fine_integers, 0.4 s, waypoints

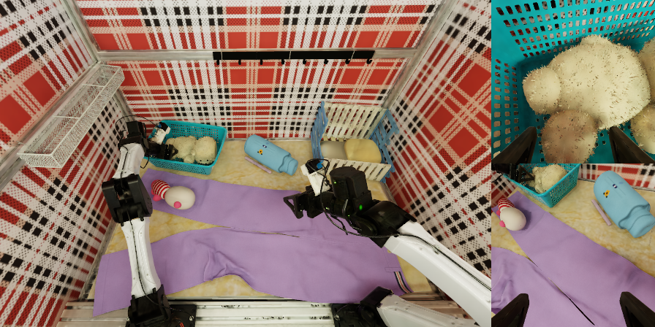R 292 -110 231, 60 51 -61, 51 -84 -20, 89. L 634 410 78, 63 -32 -71, -42 -91 3, 71. Camera -50 55 797, 64 0 -77, -1 -100 0
29243,-10953,23110,-24384,-5609,-10931,8880,63367,40971,7809,26739,-5692,10977,7124

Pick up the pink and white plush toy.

29250,-10958,23122,-24384,-5607,-10934,8900,52183,38323,21062,26222,-12230,9396,8890
